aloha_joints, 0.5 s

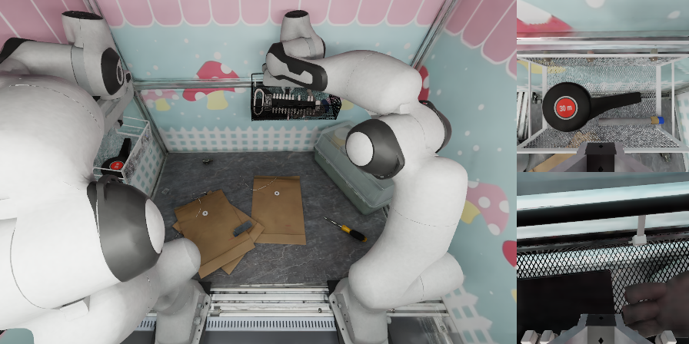R joints 10 26 12 -73 -10 107 73, 685 -83 413, 16 -2 -99, -10 -99 0, 0. L joints 30 -26 -11 -124 9 103 -26, 405 467 477, -1 24 -97, 100 -2 -1, 0. Camera -127 37 887, 63 0 -78, 0 -100 -1
[0.516, -0.451, -0.197, -2.172, 0.149, 1.802, -0.450, 0.00, 0.176, 0.456, 0.204, -1.281, -0.172, 1.868, 1.282, 0.00]

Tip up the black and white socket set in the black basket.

[0.516, -0.451, -0.197, -2.172, 0.149, 1.802, -0.450, 0.00, 0.171, 0.415, 0.205, -1.346, -0.167, 1.876, 1.286, 0.00]
